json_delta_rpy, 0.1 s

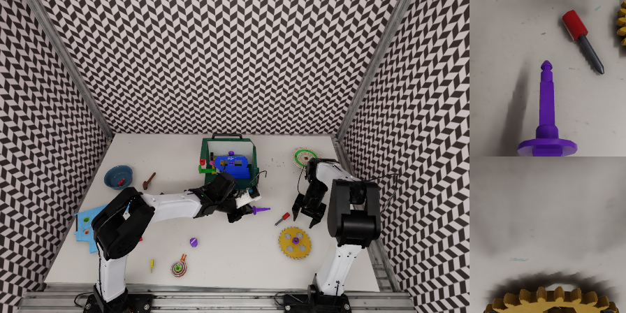R 265 -302 45, -31 15 -94, -49 -87 2, 55. L 301 -106 64, 16 -73 -67, -98 -22 1, 9. Camera -109 -52 870, 64 0 -77, 0 -100 0

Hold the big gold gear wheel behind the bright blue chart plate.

{"right": {"position": {"x": -1.8, "y": 0.1, "z": -3.7}, "grip": 0.59}, "left": {"position": {"x": -0.1, "y": 0.1, "z": -0.3}, "grip": 0.00}}
